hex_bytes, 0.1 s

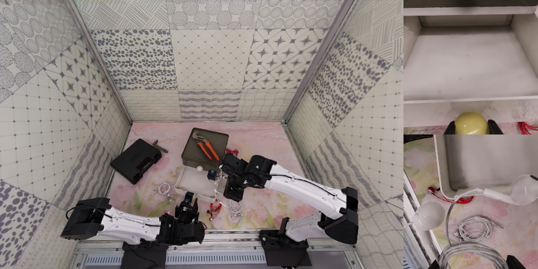R 113 681 255, -21 97 10, 33 -3 94, 55. L -43 770 244, 27 41 87, 96 0 -29, 28. Camera 878, 0 77 64, 100 0 0

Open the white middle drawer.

8008008008008008009F57F58027D4800800800CF5
